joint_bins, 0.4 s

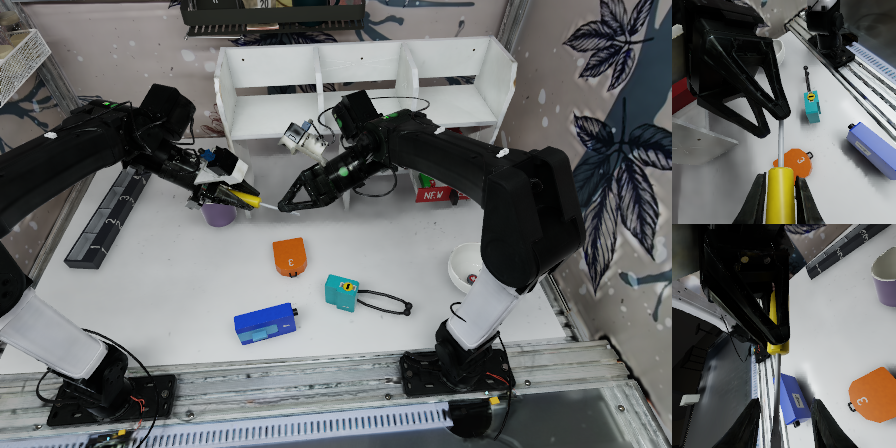R joints 28 88 72 -45 -59 -11, 236 -20 234, -17 88 -44, 76 -16 -63, 37. L joints -24 87 79 -60 52 87, 246 48 241, -12 -81 -58, -88 36 -32, 19. Camera -227 -69 712, 65 -5 -76, -8 -100 -1

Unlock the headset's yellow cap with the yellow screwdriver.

136 129 123 142 131 141 91 128 128 128 128 128 128 0
